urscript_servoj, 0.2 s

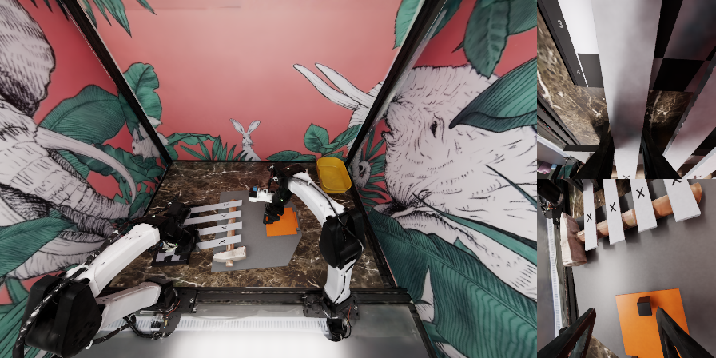R joints 28 111 100 -77 -31 -54, 291 -55 156, -22 45 -86, 96 -8 -29, 70. L joints -9 69 41 -56 14 -110, 182 230 63, 3 -27 -96, 99 16 -1, 30. Camera -43 -67 796, 64 1 -77, 3 -100 1
servoj([0.4894, 1.9445, 1.7438, -1.3481, -0.5355, -0.9399]) # right
rq_move(59) # right
servoj([-0.1499, 1.2110, 0.7069, -0.9769, 0.2505, -1.9190]) # left
rq_move(172) # left

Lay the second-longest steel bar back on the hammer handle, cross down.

servoj([-0.1540, 1.1826, 0.8000, -1.1012, 0.2517, -1.9234]) # left
rq_move(255) # left
